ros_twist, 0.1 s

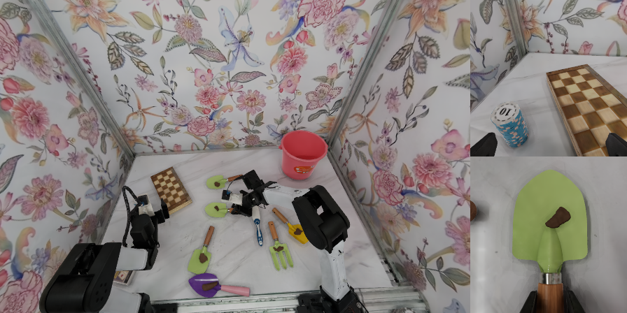R 360 -2 20, 8 63 -77, 99 -13 -1, 26. L 365 345 102, 94 29 -21, 27 -96 -9, 94. Camera -58 -13 822, 68 -1 -73, -5 -100 -3

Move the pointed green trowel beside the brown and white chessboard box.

right_twist: {linear: {x: 0.001, y: 0.003, z: 0.006}, angular: {x: 0.00, y: 0.00, z: 0.00}}
right_gripper: {position: 0.021}
left_twist: {linear: {x: 0.000, y: 0.000, z: 0.000}, angular: {x: 0.00, y: 0.00, z: 0.00}}
left_gripper: {position: 0.094}
